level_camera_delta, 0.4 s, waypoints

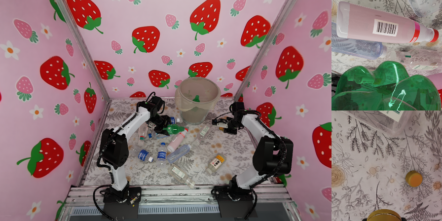R 387 766 468, -5 97 26, 24 -24 94, 29. L 15 703 427, 58 81 -8, 31 -14 94, 57. Camera 883, -1 77 64, 100 1 0

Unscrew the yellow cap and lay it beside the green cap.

R534559515492512493483 L500500500500500500494
